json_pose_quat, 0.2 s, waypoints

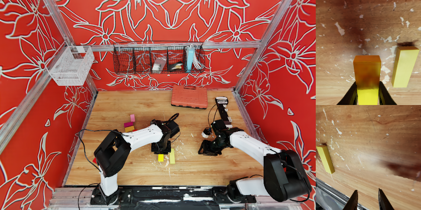R 201 -181 54, -1 46 -89, -2 -89 -46, 33. L 206 51 53, -4 2 -100, -4 -100 -1, 29. Camera -107 53 869, 63 1 -78, -1 -100 -2
{"right": {"position": [0.201, -0.181, 0.054], "rotation": [0.237, -0.971, 0.007, 0.009], "gripper": 0.033}, "left": {"position": [0.206, 0.051, 0.053], "rotation": [0.008, -1.000, 0.019, 0.020], "gripper": 0.029}}

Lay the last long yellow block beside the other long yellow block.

{"right": {"gripper": 0.032}, "left": {"position": [0.203, 0.032, 0.048], "rotation": [0.003, -1.000, -0.001, 0.008], "gripper": 0.014}}
